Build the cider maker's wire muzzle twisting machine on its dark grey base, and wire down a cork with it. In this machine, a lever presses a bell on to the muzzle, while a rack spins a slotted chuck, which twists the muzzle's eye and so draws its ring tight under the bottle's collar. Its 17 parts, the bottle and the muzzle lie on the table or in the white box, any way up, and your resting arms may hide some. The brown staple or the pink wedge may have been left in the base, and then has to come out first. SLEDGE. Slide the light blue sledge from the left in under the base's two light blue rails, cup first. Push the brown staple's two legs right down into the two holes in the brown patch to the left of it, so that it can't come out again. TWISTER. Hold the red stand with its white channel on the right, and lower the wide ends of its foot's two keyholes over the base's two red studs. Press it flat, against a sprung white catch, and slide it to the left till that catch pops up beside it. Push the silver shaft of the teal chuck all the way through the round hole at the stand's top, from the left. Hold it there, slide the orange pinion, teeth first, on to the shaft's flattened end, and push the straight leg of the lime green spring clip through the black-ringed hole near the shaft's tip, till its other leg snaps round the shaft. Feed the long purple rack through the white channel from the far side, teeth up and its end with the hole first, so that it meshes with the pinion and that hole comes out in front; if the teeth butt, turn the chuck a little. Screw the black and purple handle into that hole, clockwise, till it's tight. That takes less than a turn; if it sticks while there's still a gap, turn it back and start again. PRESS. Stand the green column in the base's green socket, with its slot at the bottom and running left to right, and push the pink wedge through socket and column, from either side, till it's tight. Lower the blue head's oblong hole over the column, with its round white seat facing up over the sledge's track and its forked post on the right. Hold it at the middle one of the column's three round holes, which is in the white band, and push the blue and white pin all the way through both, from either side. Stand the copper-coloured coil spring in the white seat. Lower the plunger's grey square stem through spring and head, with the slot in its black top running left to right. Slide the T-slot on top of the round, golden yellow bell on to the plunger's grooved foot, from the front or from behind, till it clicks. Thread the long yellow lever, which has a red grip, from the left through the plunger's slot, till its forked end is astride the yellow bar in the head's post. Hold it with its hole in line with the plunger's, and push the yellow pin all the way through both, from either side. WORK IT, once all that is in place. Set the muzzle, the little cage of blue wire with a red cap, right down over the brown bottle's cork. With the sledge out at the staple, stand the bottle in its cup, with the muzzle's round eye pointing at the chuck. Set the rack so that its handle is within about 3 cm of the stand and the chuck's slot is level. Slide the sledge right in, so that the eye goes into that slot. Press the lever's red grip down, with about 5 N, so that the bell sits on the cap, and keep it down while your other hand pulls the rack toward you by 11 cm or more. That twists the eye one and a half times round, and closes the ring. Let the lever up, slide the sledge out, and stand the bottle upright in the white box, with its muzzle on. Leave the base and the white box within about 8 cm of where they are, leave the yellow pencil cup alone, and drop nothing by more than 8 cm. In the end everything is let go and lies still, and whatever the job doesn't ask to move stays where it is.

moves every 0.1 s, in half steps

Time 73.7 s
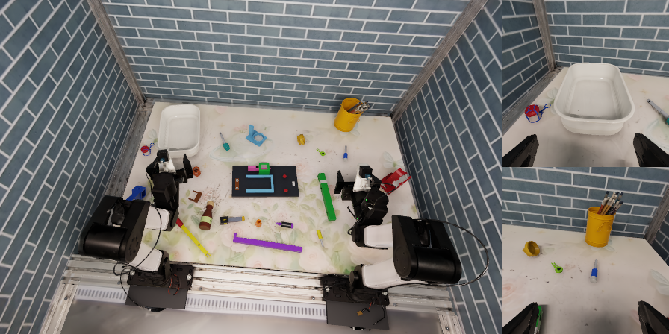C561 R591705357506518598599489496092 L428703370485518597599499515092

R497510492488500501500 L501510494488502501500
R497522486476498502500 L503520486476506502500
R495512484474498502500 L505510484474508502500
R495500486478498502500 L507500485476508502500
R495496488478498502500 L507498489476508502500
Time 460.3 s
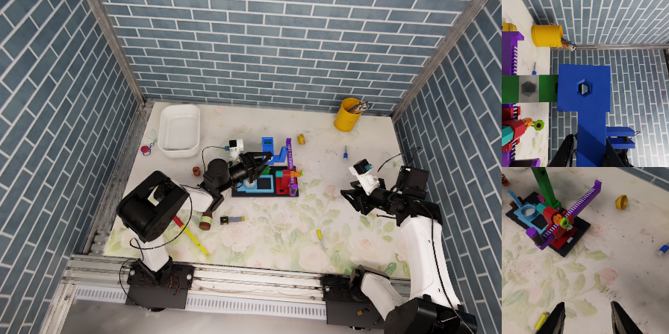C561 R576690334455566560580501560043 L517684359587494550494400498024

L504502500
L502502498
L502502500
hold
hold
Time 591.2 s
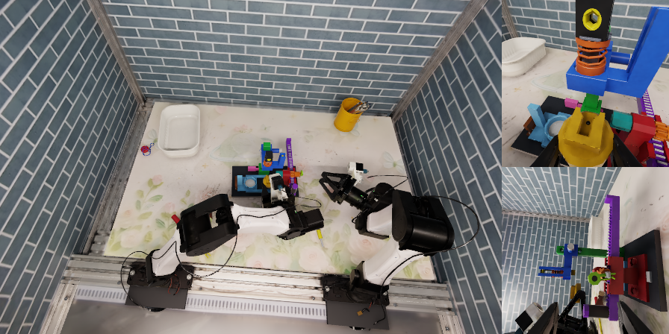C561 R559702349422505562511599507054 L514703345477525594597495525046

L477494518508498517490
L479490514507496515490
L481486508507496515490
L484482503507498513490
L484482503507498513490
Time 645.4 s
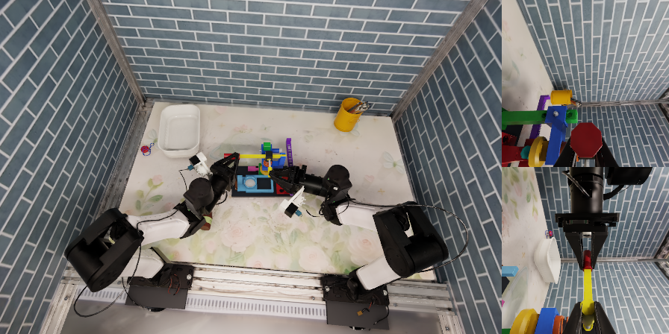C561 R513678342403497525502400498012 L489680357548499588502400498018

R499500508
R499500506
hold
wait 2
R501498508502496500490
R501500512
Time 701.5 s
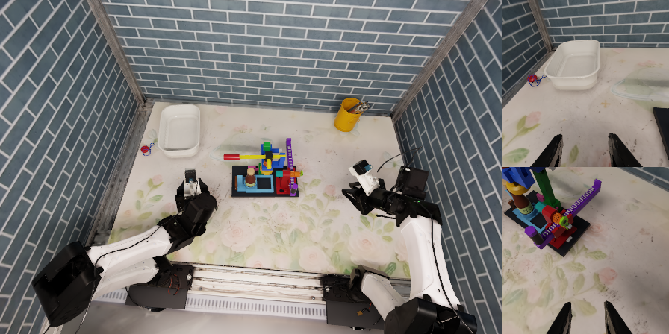C561 R576690334456567560580500560031 L448701346479533592598509519045

L420520521496476496500
L420520525497478494500
L422516531501480494500
L429512536503482494500
L433510540505484494500
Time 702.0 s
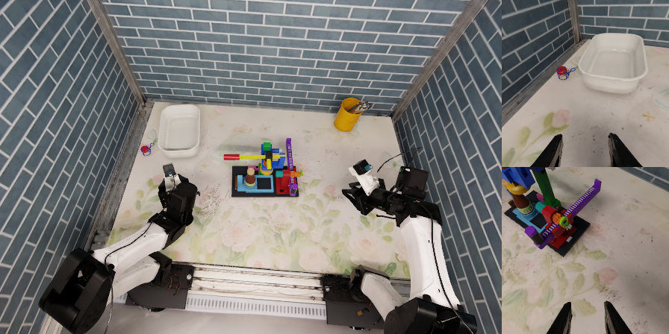C561 R576690334456567560580500560031 L429705350462536585592507538045

L436510544508486495500
L436508548510488497500
L459500538510494497500
L465496541514498499500
L464492547518498498500
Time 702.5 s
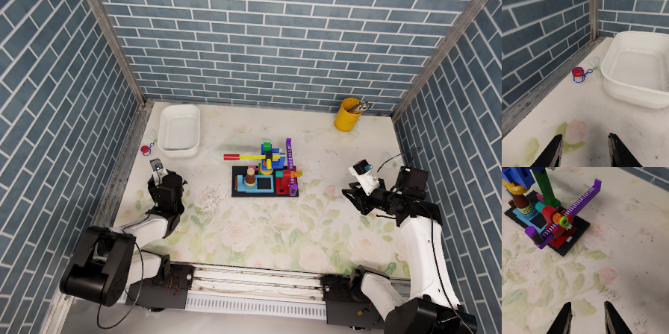C561 R576690334456567560580500560031 L417710357455537581588505546045

L453502554516496501500
L455502558518498500500
L464492569524504500500
L467486577528506502500
L465488583528508504500
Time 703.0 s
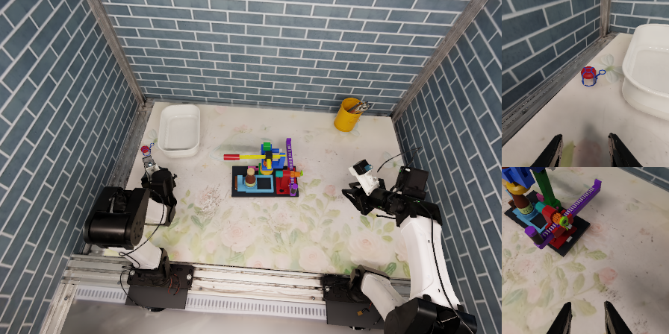C561 R576690334456567560580500560031 L407718365452537580587505550045

L465492583528510504500
L467494581526510504500
L472492573526510504500
L477490562522508504500
L484486546520508504500
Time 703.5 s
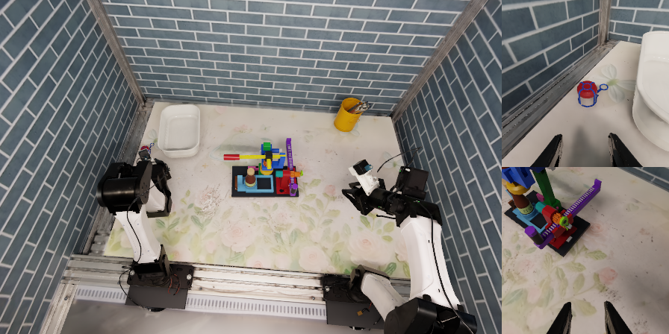C561 R576690334456567560580500560031 L401723377454531584588501548045

L485488537516506505500
L487492531512504505500
L486496527510502503500
L486496523510502503500
L486498519508502503500
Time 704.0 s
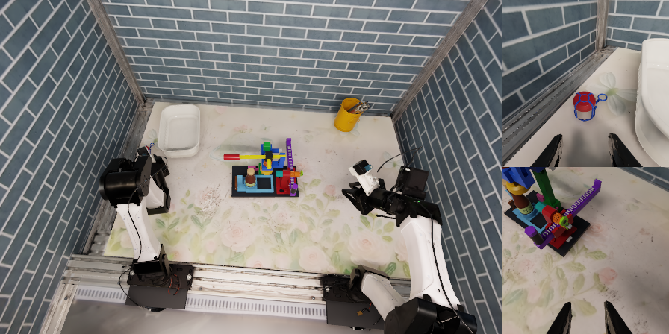C561 R576690334456567560580500560031 L399724382456527586589500546045

L486500519508502503500
L488500519508502503500
L489500517506500503500
L491496513506500503500
L493494509506500503500
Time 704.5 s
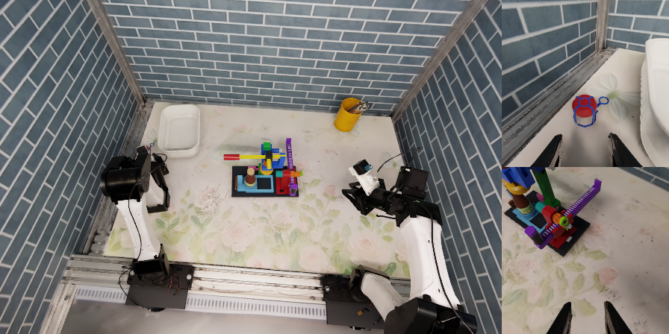C561 R576690334456567560580500560031 L397725384456526586589499546045

L493494507506500503500
L492496505
L492494505
L494494505
L494494505
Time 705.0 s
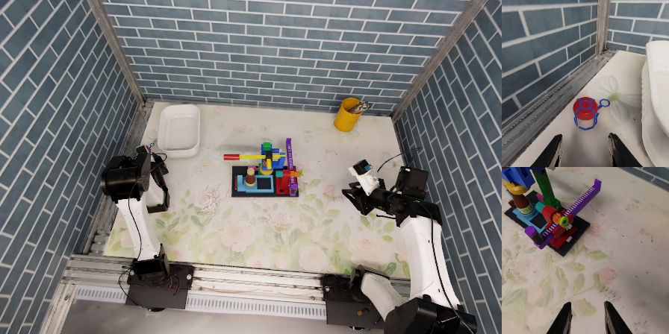C561 R576690334456567560580500560031 L397725385456524586589499546045

L498496502
hold
hold
hold
hold
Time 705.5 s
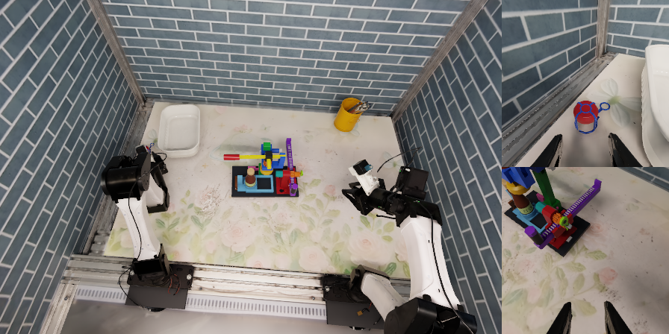C561 R576690334456567560580500560031 L397724385456522587589499546045

hold
L495508510496500498500
L490514521
L486518529
L486526525492500499500
L491526515490500499500
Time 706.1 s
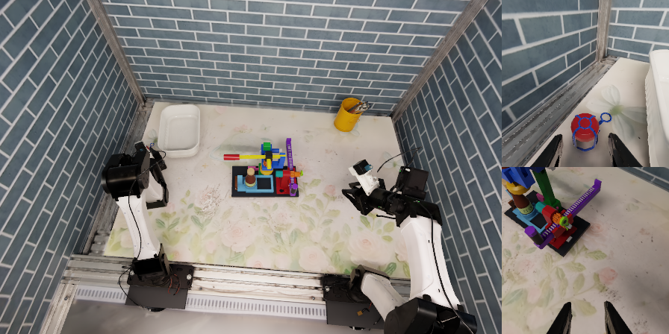C561 R576690334456567560580500560031 L394725390455521587589499546045

L493522513490500499500
L493520511492500499500
L491522513492500499500
L495522506492500499500
L495520506492500499500
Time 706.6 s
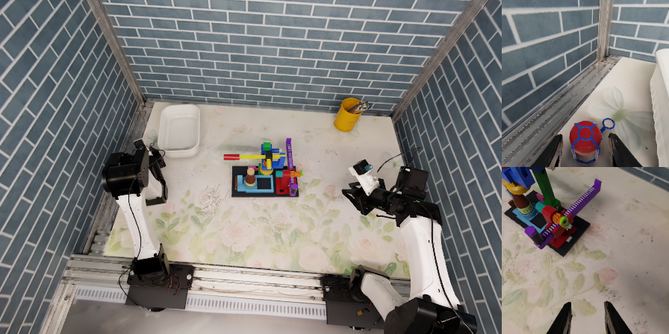C561 R576690334456567560580500560031 L393726393455521587589499546045

L495516508494500499500
L491514513
L493514509
L496516502494500499500
L500516498494500499500
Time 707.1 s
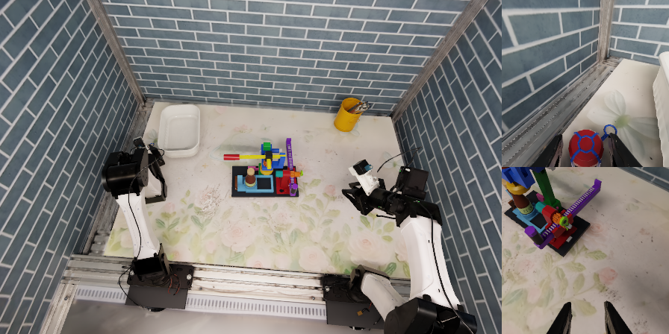C561 R576690334456567560580500560031 L392726395455521587589499546045

L502516498494500499489
L502514498494500499489
L500512500494500499494
L500510500
L500508500
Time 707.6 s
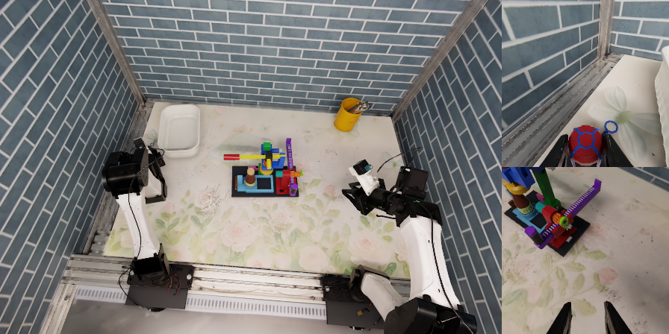C561 R576690334456567560580500560031 L392727394455523586589500546035

L500504500
L500500500500500500488
L500498500500500500488
L500498500502500500491
L500498500502500500492
L500498500502500500492
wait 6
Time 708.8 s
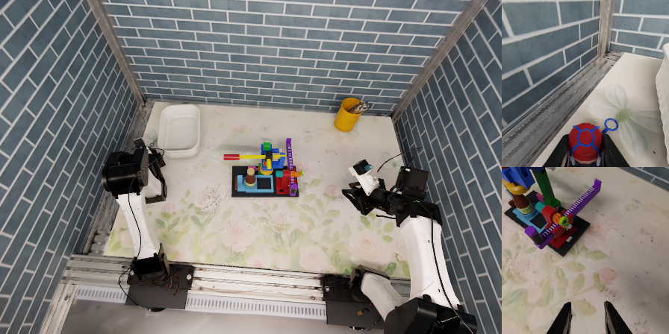C561 R576690334456567560580500560031 L392728394455524586589500546031

R491496507497504516500 L509492487496500500490
R483494512493508533500 L516486475492500499490
R477494518490512547500 L521460462490500499490
R478496520487514553500 L520434458490498499490
R481496516490512543500 L518434472
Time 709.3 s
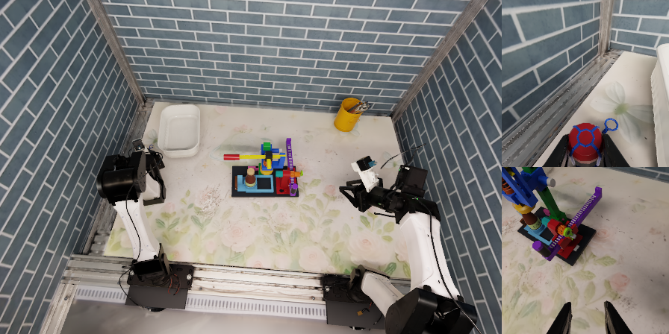C561 R573690336447561559582518554031 L393722390456526586589501546031

R481494516490510543500 L522432472
R481494516492512543500 L525446464492498499490
R483496514491510539500 L523462460490496499490
R483498514490510541500 L535456459496496498490
R485494517490510543500 L546462454496498498490
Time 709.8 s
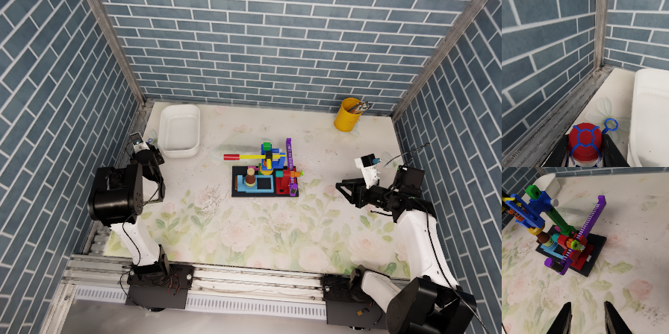C561 R570691338439552559579539547031 L398709385457524587589500545031

R487496517491510539500 L548474452494498499490
R485496515491510539500 L554476451496498500490
R483492516493510539500 L560482449498498500490
R481492516492508541500 L565494444496500500490
R481492518491508539500 L567494444
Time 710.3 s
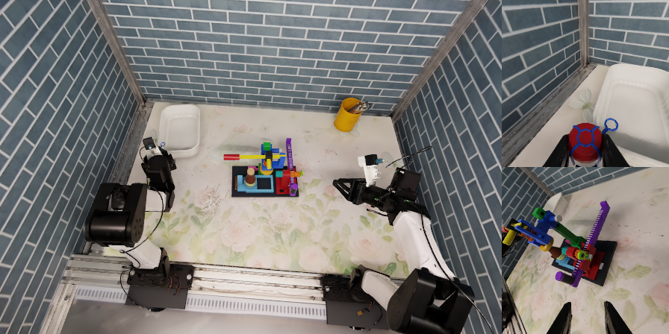C561 R568692340433542561571560537031 L413704378461524589592500540031

R483492517493508537500 L565494444498498500490
R485492515493508535500 L563496444496498500490
R485490513495506533500 L561500442496498500490
R485490513497504530500 L559500443496496500490
R485492513496504528500 L559502443496496502490
